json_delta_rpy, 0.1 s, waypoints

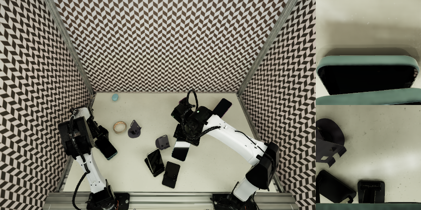R 244 -67 196, 15 7 -99, -35 -93 -12, 71. L 302 401 36, -23 -24 -94, 71 -70 0, 72. Camera -112 63 905, 63 0 -78, 0 -100 0

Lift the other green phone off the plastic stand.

{"right": {"position": {"x": 12.0, "y": 8.0, "z": 18.0}, "rotation": {"roll": 8.2, "pitch": 1.7, "yaw": 4.3}, "grip": 0.60}, "left": {"position": {"x": -4.3, "y": -2.1, "z": -9.3}, "rotation": {"roll": -0.5, "pitch": 1.6, "yaw": -0.2}, "grip": 0.60}}
